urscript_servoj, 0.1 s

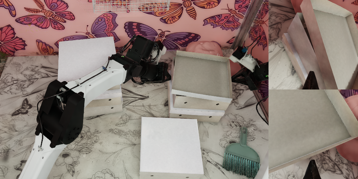R joints -22 127 113 -68 -40 -77, 465 -377 143, 35 56 -75, 85 -53 0, 0. L joints -36 140 123 -27 26 -28, 471 -133 142, 28 -74 -61, -45 -66 60, 0. Camera -117 1 803, 62 -1 -78, 0 -100 1
servoj([-0.3806, 2.2157, 1.9661, -1.1885, -0.6996, -1.3509]) # right
rq_move(255) # right
servoj([-0.6330, 2.4370, 2.1484, -0.4668, 0.4597, -0.4884]) # left
rq_move(255) # left

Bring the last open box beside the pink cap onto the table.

servoj([-0.3805, 2.2319, 1.9651, -1.2125, -0.7048, -1.3604]) # right
servoj([-0.6333, 2.4419, 2.1387, -0.4599, 0.4487, -0.4985]) # left
